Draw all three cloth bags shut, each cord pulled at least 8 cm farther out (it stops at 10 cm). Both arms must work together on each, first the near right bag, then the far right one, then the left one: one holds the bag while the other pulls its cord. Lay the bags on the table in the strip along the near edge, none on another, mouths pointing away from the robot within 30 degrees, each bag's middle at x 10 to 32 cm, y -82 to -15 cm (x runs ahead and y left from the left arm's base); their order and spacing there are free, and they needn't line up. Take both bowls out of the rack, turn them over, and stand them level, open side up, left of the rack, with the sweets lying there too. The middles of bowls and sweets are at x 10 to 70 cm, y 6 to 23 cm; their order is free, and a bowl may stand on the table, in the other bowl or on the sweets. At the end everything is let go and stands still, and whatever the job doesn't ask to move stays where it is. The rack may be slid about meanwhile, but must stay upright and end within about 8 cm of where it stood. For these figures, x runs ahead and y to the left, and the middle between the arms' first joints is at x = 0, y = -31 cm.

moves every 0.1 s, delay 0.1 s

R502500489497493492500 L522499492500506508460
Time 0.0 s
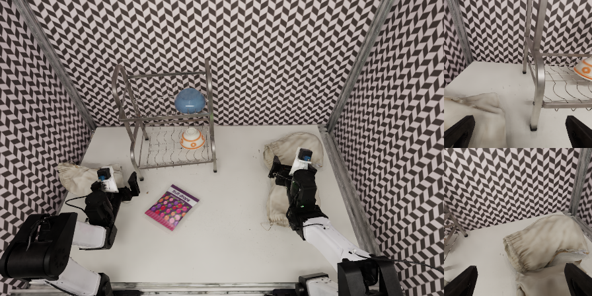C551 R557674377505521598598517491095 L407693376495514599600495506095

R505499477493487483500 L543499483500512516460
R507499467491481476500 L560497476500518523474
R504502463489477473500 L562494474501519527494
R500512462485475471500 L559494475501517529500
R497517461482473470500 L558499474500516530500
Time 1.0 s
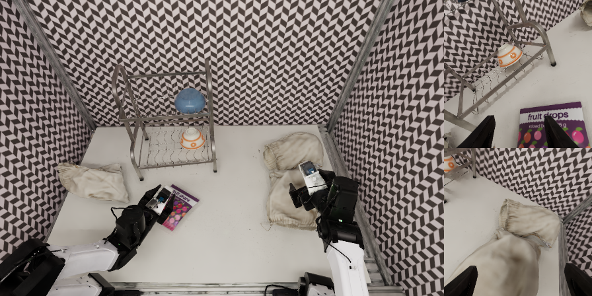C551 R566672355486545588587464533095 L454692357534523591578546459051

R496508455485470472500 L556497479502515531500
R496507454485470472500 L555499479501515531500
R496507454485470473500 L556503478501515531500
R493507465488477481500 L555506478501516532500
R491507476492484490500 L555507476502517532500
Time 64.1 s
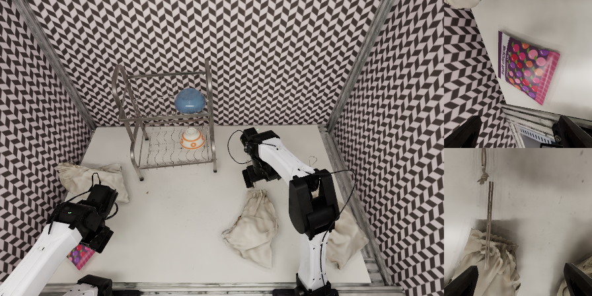C551 R539700371523597508594475522094 L392691319446583516579556475086

R501435490503473486500 L463455565524471508500
R503451489502479489500 L462455567527469508500
R504467490501487493500 L461454568527468508500
R505481491500494496500 L460456566526467508500
R502487493499497498500 L459457564524466509500
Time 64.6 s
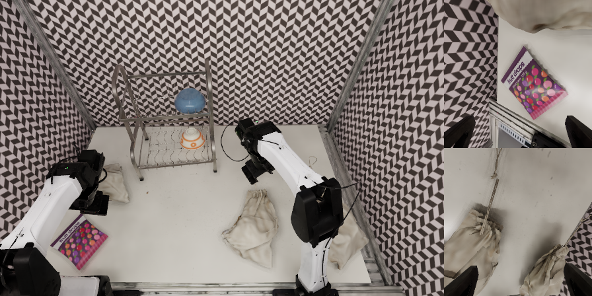C551 R539685370532593518583464542094 L384686338450587503585549518094

R500487495 L459460559522467509500
R499487495 L459462556520467509500
R499489496 L460470553518470509500
R499492497 L461476552516472510500
R499494498 L464490550514477511500
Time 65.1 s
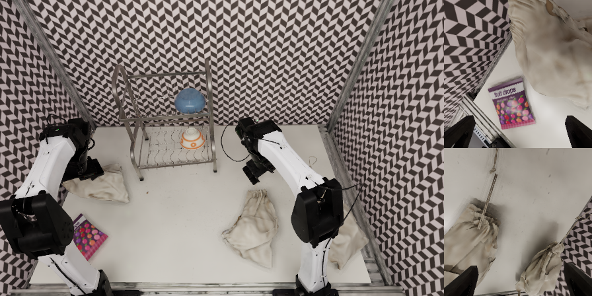C551 R540683369533593517582463544094 L376681359459591496571535562094

R499496500 L465498551512480512500
R499498500 L466505551511483513500
L465508554511485514500
L468498540509491515500
L471486526508497517500
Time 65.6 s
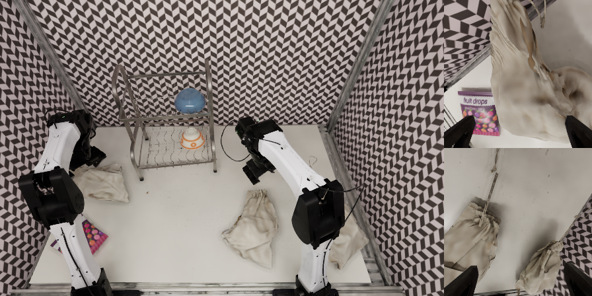C551 R540681369533593518582463544094 L372692376468594491552526582094

L473476515507501518500
L472472513506503519500
L472472513506503519500
L472472513506504519500
L472474512505504519500
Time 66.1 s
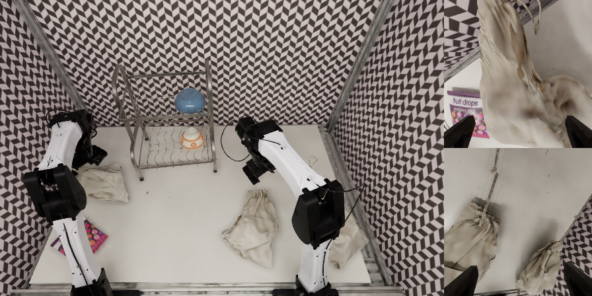C551 R540681369533593518582463544094 L372693378469595491548524584094

L474479507503503518500
L477482503501502517500
L480484500500501514500
L483486498499500512500
L487488497499500510500
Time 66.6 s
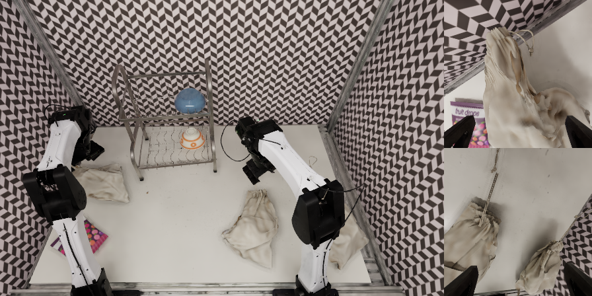C551 R540681369533593518582463544094 L369691381462592496549524584094

L490491496499499508500
L494495496499499505500
L497499497
L499502498
L501503499
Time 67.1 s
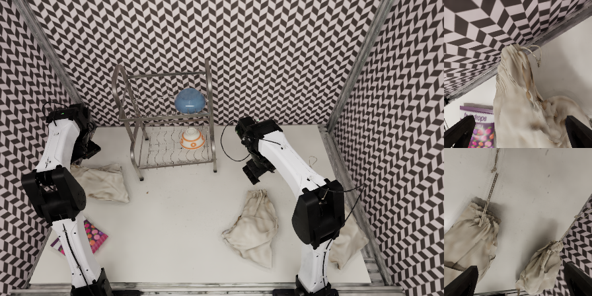C551 R540681369533593518582463544094 L365687381454589496547528584094

L501503499
L501504499
L501504499
L501503499
L502503499
L502503499
L501503499
L501503499
L501502500
L501502500
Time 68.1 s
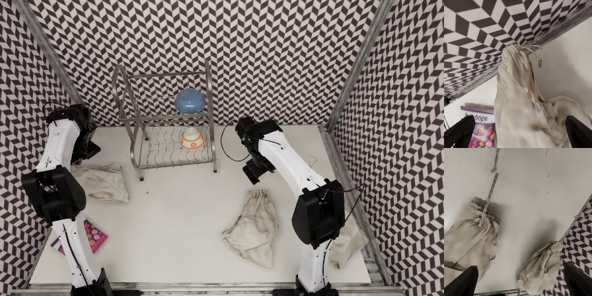C551 R540681369533593518582463544094 L365687381453588496546529584094

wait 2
L496511500
L491522500
L488527500
L485523504
L485516508505502501500
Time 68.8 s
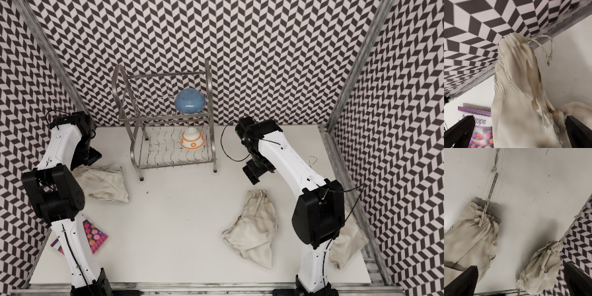C551 R540681368533593517582463544094 L364694378455589491546532583094

L486514509505503501500
L488513507504503501500
L489510506503503500500
L491507505503502500500
L493503505503502500500
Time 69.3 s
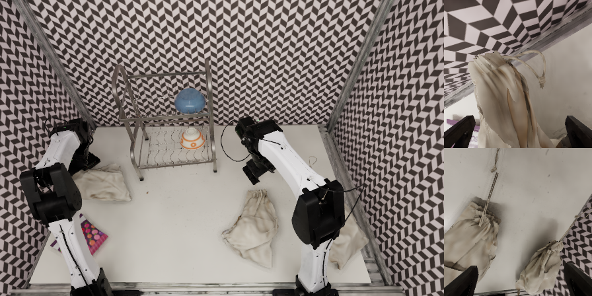C551 R540681368533593517582463544094 L359703379454589493545530584094

L494504504502502500500
L495504504
L494505503
L493507503
L493508502
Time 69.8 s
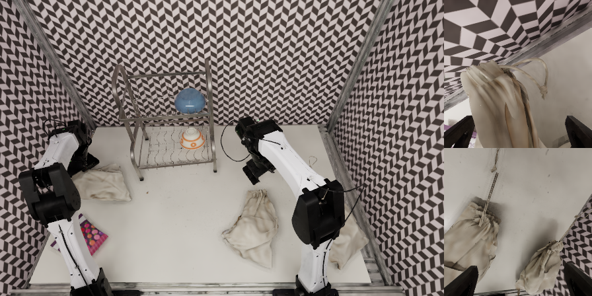C551 R540681368533593517582463544094 L358705379455589494546529584094

L495506502501502500495
L497505502500502500495
L498503502500502500494
L499502501499502500494
L499502501499502500494
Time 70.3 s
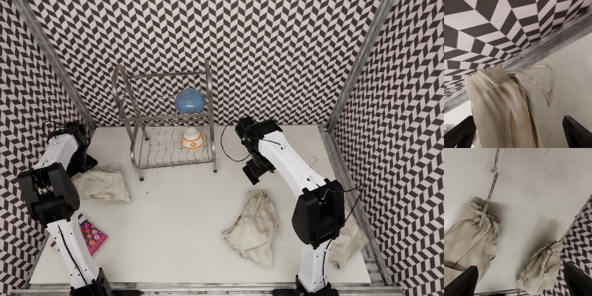C551 R540681368533593517582463544094 L356706379454589495545528585089

L499502501499502500494
L499502501499502500494
L500502500500501500494
L500502500500501500494
L500502499500500500494
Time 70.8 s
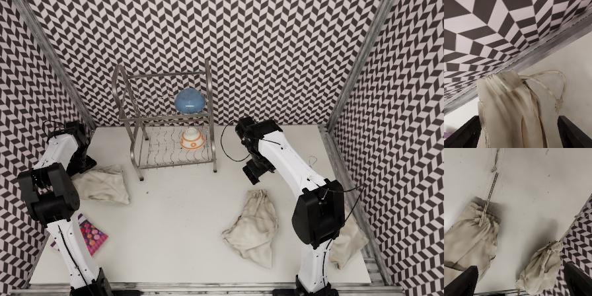C551 R540681368533593517582463544094 L356706380454589496547528584077

L500501499500500500494
L500500499500500500494
L500500500500500500494
L500499500500500500494
L500499500500500500494
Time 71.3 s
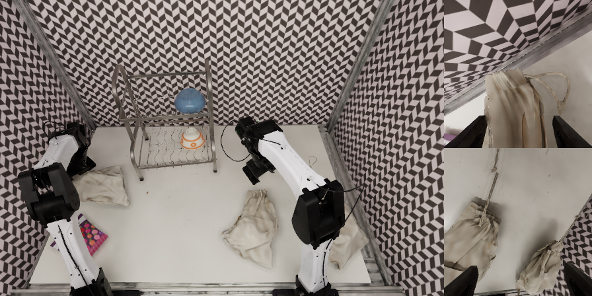C551 R540681368533593517582463544094 L356707380454589496547528584067

L500499500500500500494
L500499500500500500494
L500499500500500500494
L500499500500500500494
L500499500500500500494
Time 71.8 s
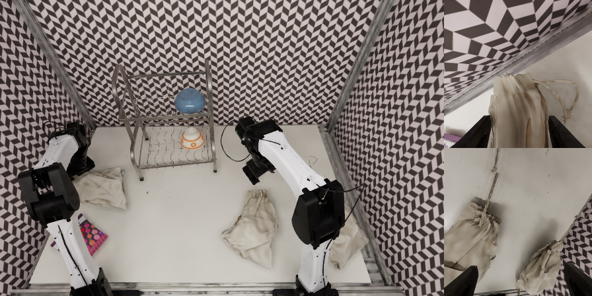C551 R540681368533593517582463544094 L356707380454589496547528584057

L500499500500500500494
L500499501500500500494
L500499501500500500494
L500499501500500500494
L500499501501500500495
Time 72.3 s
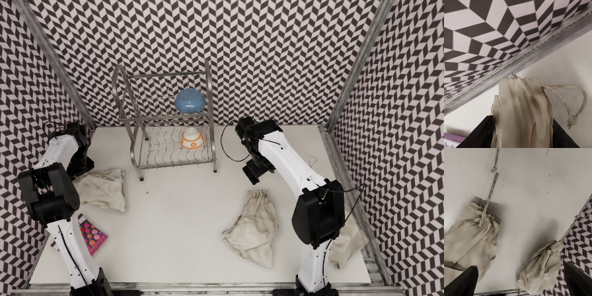C551 R540681368533593517582463544094 L356707379454589495547529583051

L499499502501500500495
L499499502501500500507
L499499502
L500499502
L499499502
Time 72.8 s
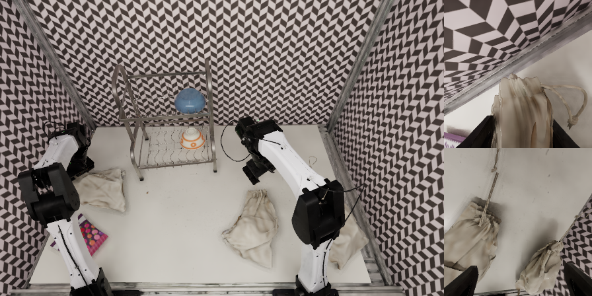C551 R540681368533593517582463544094 L356707379454589495547529583051

hold
L499499502
L499499501
L500499501
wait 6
L508492499500503500500
L516485499500506500500
L523479497500509500500
L529475496500511500500
L535478492500512500500
L538484489499513500500
R492499496499503511460 L543492486498514499507
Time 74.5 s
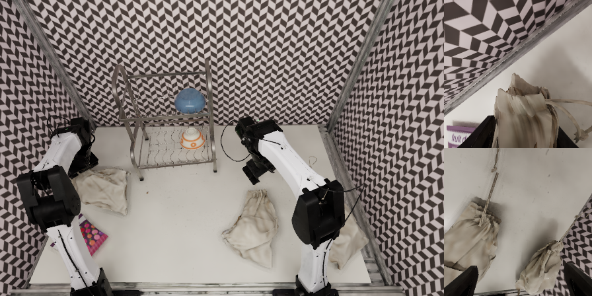C551 R540681368533593517582463544094 L363700380453588502555527579050

R485497491497506522460 L546497486498514499500
R479495488495509531469 L548499487499515500500
R477494487494511536489 L549500487500515500507
R474495487494511538494 L549500487500515500500
R470497486493510539500 L549500487501514500500
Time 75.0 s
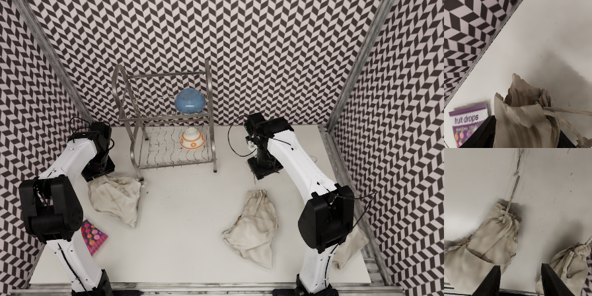C551 R535679364507599512592489538045 L383697374455589509570529565047

R467495487493510540500 L548501487501514500500
R466493489494510541500 L548502486501514500507
R465491491494511541500 L547502486500514500500
R465489492495510541500 L547502485500514500500
R465488494496510541500 L547503484500514500500
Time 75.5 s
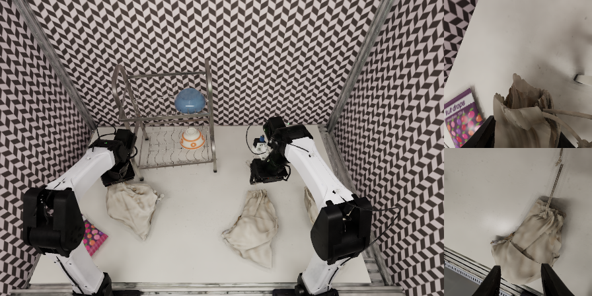C551 R527679357465593504591533523045 L403697370458589519583529548046

R466487495497510540500 L546504483500513500500
R468487498497509538500 L546504483501513500500
R469487500498509536500 L545504483501512500500
R467490502499509537500 L545504482501512500500
R465493501499510539500 L544503483501511500507
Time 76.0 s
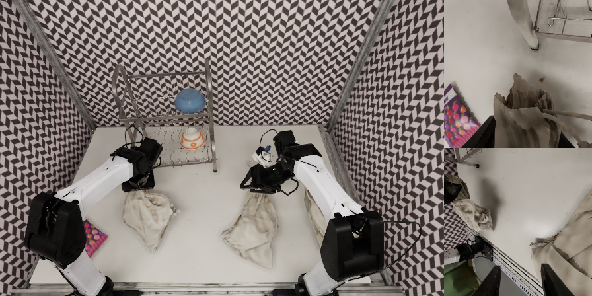C551 R518680351430572504572569506045 L424697365464589527592528528045

R464496504500509538500 L544504482501511500500
R463497508501508536500 L543505481501511500500
R463496511503506533500 L540506481501512500500
R463496511505506532500 L537508481501512501500
R473486513507504524500 L534509481501512501500
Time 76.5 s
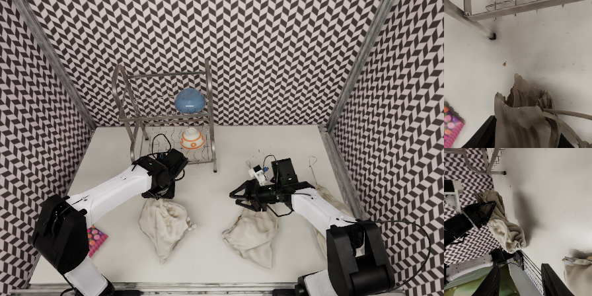C551 R507689347410543511542590489045 L443698359471589535596528508044

R482480515509502517500 L534510482501513501500
R489480514508500511500 L533512482501514501500
R493485511507499507500 L533513482501515501500
R495492506504498505500 L534514482500516501500
R496496504503498503500 L535515483500516501500
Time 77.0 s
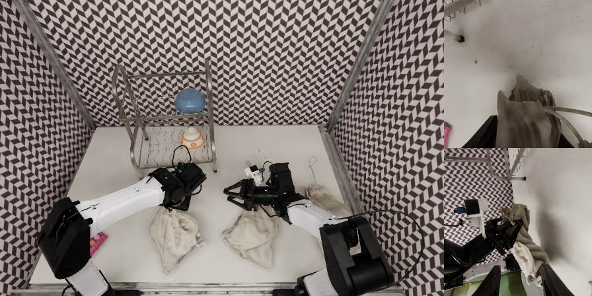C551 R502686350406528517527596492045 L458700352479589541596527489044

R497498503503498502500 L523513488500511501500
R497499502502498501500 L512514493499506501500
R498498502 L502514497
R498498501 L500513497
R499497501 L500513497
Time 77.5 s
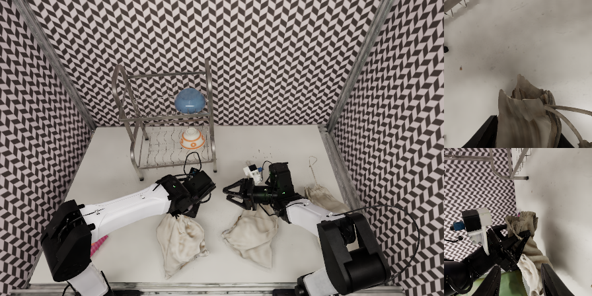C551 R502686350405526516525596493045 L466700349485589544594527478044

R499497502 L500513497
R500497502 L499512498
R500498502 L498509498
L498505498
L499502498499499501507
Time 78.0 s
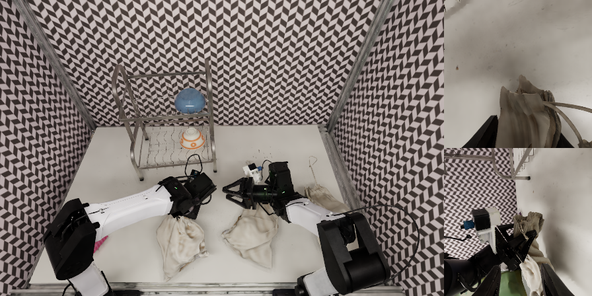C551 R501685350405525516525597494045 L466703349485589543594527477044

hold
hold
hold
L500498499
L500498500
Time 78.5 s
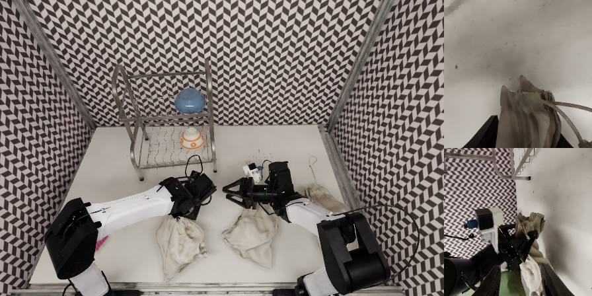C551 R501685351405525516525597495045 L465704348484589542593528477043

L501497500
L501497501
L502497501
L503497502
L502497502
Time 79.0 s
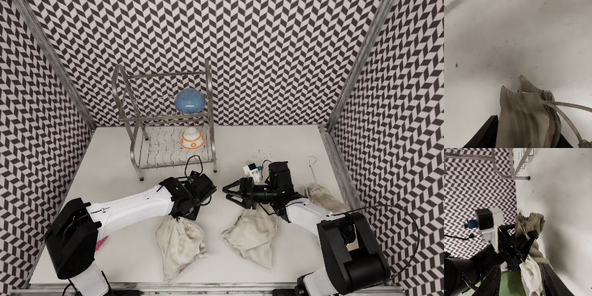C551 R501685350405526516525597494045 L465704348483589542593528478043

L502497502
L501498501
L501498501
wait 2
R489506502500501500494
R477511503500500500494
R467515505
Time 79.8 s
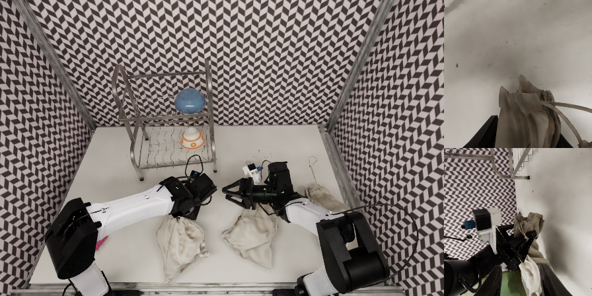C551 R500686350405526515525597494041 L465703348483589542593528478043

R465515508
R477505511503504502500
R480499513505505502500
R481496513505505503500
R482497510504504502500
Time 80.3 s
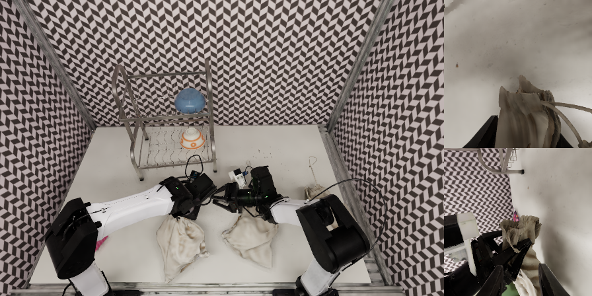C551 R489693350405527512527596492040 L465703348483589542593528478043

R483499509503503502500
R485498509503504501500
R486498509503503501500
R490498506502503501500
R492498506502503502500
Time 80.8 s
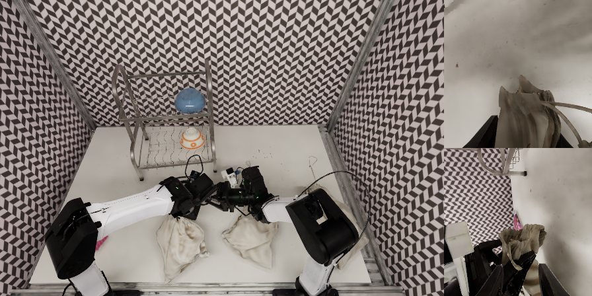C551 R482694352405527513526596494040 L465703348483589542593528478043

R492498506501503501500
R490499505501502501500
R489498505502502501500
R490499505502502501500
R493499504501503501500
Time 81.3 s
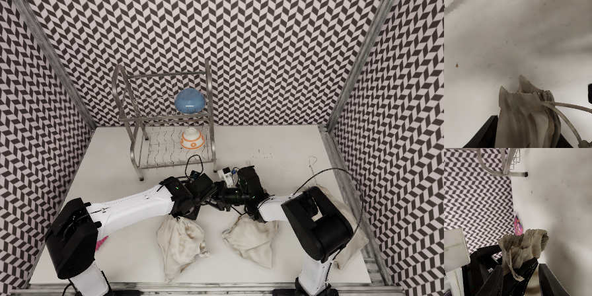C551 R480695353405527514526596494040 L465703348483589542593528478043

R495498504501503501460
R497496504501502502460
R498497504501502501483
R500502503499503500500 L503499501
R500502503499503500500 L503499501
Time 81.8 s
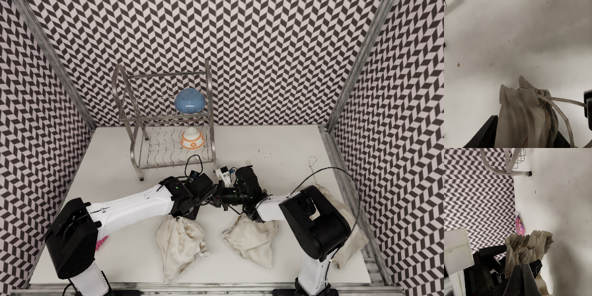C551 R478694353404525513525597496004 L464703348482589542593529478043

R500503503 L503500501501501499507
R500502502 L503500500
R500502502 L503500500
R501503501 L503500499
R501503501 L503501499
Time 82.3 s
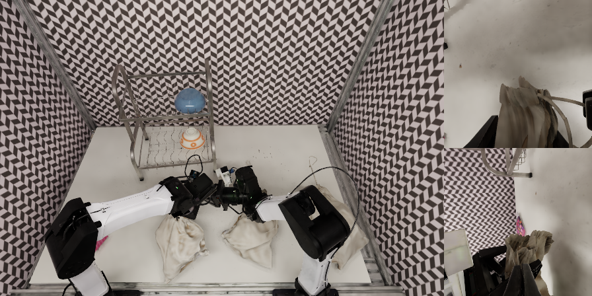C551 R477694353404525514524597496004 L464703349482588543593530479042

R501503500 L503501498
R501503500 L502501498
R501503500 L502501498
R501503499 L501501498
R501503499 L501501497
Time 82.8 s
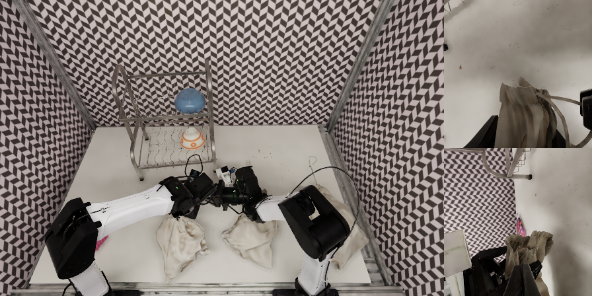C551 R478694354404525516524597495004 L465703349482588544593529479042

R500502499 L501501497
R500502499 L500501498
L499501498
L499500498
hold
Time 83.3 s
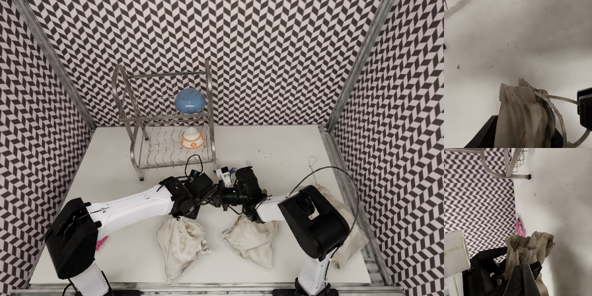C551 R478694354404525516524597495004 L465703349483589543594528479041

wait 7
L498500499500500501507
R503502511
R505504523
R507505533
R509505540
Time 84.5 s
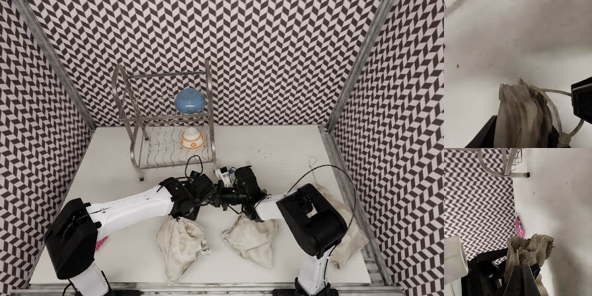C551 R477695354404525514524597494004 L465703348483589543593529478040

R511505542 L500499501500499500507
R512504543503501500497
R512503541503501500497 L497500500
R512501539504502500497 L497500500499499501507
R512497535506502500497 L496500500
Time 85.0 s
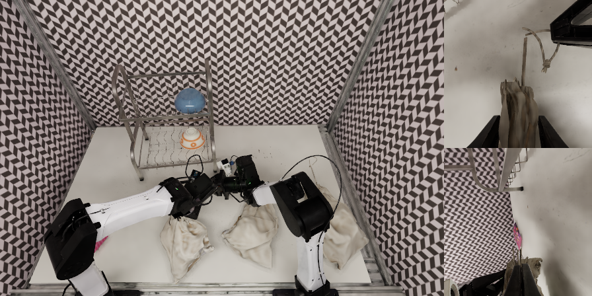C551 R479700367404526511525596490003 L466703349485588544594527478037

R512493532507503501497 L495502499
R511491530507503501497 L495503498499499502507
R511490529508503501497 L495503498
R510488528508503501497 L495503498
R511487528509503502497 L495503498498500502507
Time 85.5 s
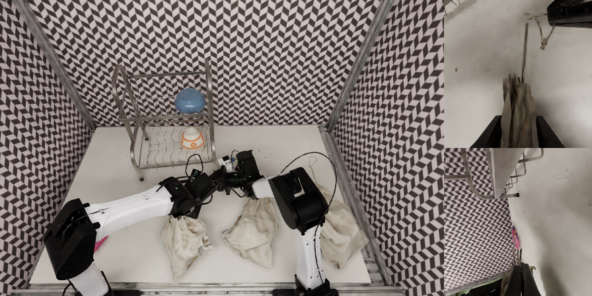C551 R480703373404528510527596487003 L467702349486588545594526478034

R511485529509504502497 L495503498
R512484531510504502497 L496503498
R512483531510504502497 L496503498499500502507
R512482529510504502497 L497503498
R511481527511505503497 L497503498
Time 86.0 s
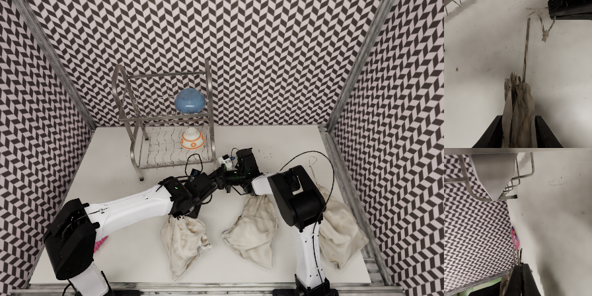C551 R480704375404529508527595486003 L466702349485588545594527479031

R511481526511505503497 L497503498499500502507
R510480525512505503497 L497503498
R510480525512505503497 L498503498
R510480525512505503497 L498503498
R509480524511504503497 L498503498499500501507
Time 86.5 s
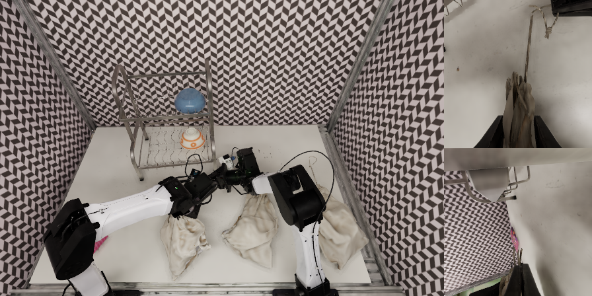C551 R481705375405529508528595486003 L466702349485588545594527479029

R507480521511504503497 L499504497
R504482517509503503497 L499506496
R502485512508502502497 L499508495496500501507
R500487509506502502497 L499510494495500501500
R500488508506502502497 L499511493495501501500
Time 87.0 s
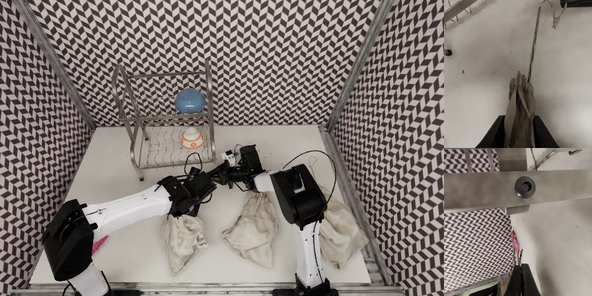C551 R483703379404527511526596490003 L466700351484587548594528480027

R500490506504502501497 L500512492495501501500
R500493505503502501497 L500513491494501501500
R500494504 L500514491494501501500
R500495503 L500514491493501501500
R501496503 L500515490493501500500
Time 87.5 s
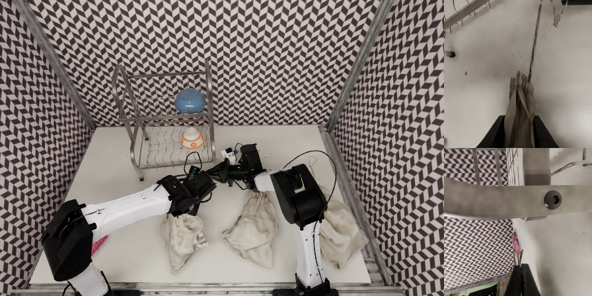C551 R482701381404525513525597494003 L465699352484586549594529481026

R501497502 L501515490493501500500
R501498502 L501515489493501500500
R501498501 L501515489493501501500
R501498501 L501515489493501501500
L501515489493502501500
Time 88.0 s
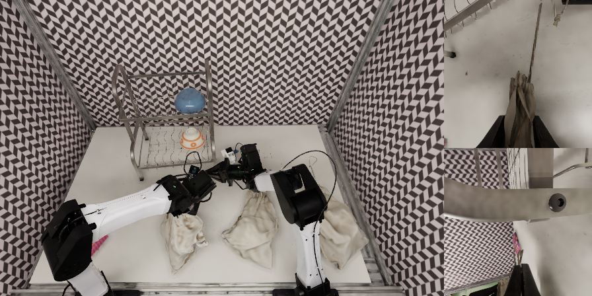C551 R482700381404525513524597494003 L465699352484585549594529482026

L501515489493502501500
L501515489493502501500
L501515489493501500500
L501515489493501500500
L501515489493501500500
L501515489493502501500
L501516489493502501500
R501502501 L502516489493501508500
R500504500 L504517490492501516500
R500508499 L505518491492501524500
R500511497 L504520489492501528500
R498514493 L502520488493500529500
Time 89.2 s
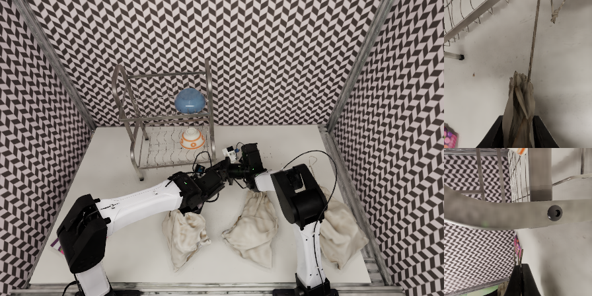C551 R483700383404524516524597494003 L467698353475584549591538482026

R496517491499497499497 L500521487492500529500
R496517490499496499497 L498522486492500521536
R496517489499496499498 L497522485492500514536
R496517488498496499498 L496519486493499507520
R496519488498496498498 L496517488494499505500
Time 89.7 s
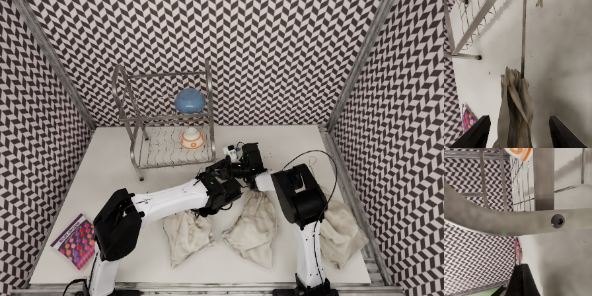C551 R483699384405523518523597495002 L469700353453574548577561480061

R497522486496496497498 L499515490495499503500
R497524486495496497498 L500514491495499502500
R497524486495496497498 L500513492496500502500
R497522486495496497498 L500512492496500502500
R497519487496496497498 L501511493496500501500
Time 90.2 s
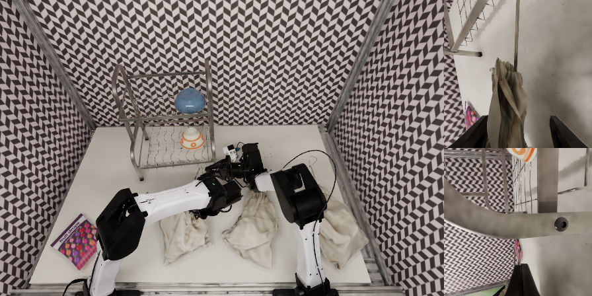C551 R483699384404522518522597496002 L467701352450573546574564479062

R497514489497497497498 L501509494497499500500
R497510491497497498498 L506500492498499497500
R497506493498498499498 L511491490499499493500
R498503495 L515482489500499488500
R499503497 L518475488501500484500
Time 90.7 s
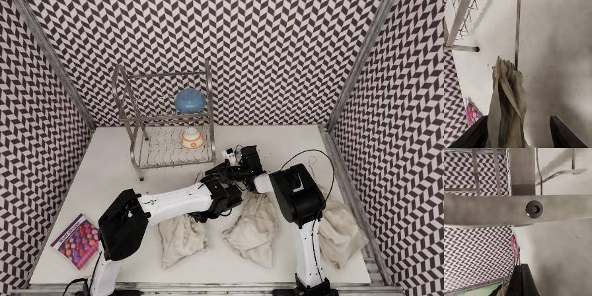C551 R483703381404525515524597495002 L467703349448574543573564477062

R500509495497505495498 L518464487502500476500
R500513493497509491498 L516457486503500471500
R501513495497511490498 L513460491504500474500
R500505495498508493498 L512463499506499476500
R497495493499503497498 L512468508509499479500
